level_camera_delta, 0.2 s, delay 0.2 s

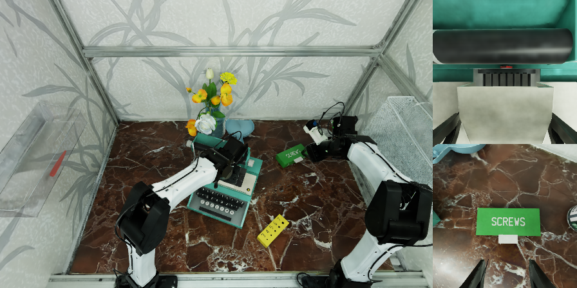R 370 742 536, -26 82 51, 89 0 45, 49. L 37 758 442, 13 90 42, 94 2 -35, 95. Camera 873, 0 79 61, 100 0 0

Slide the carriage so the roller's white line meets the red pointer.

R500500500500500500501 L499496495499501499501
